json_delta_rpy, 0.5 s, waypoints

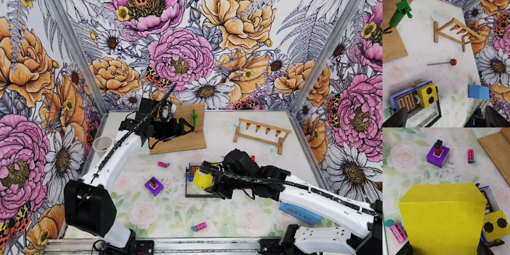R 186 -7 193, 28 64 -72, 95 -31 9, 56. L 365 87 270, 36 -75 -56, -27 -66 70, 81. Camera -134 67 880, 65 -1 -76, -1 -100 0

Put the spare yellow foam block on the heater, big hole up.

{"right": {"position": {"x": 20.0, "y": -28.8, "z": 40.5}, "rotation": {"roll": 25.6, "pitch": -15.6, "yaw": 5.3}, "grip": 0.50}, "left": {"position": {"x": -46.5, "y": -37.2, "z": 20.7}, "rotation": {"roll": -23.8, "pitch": -0.4, "yaw": -14.6}}}
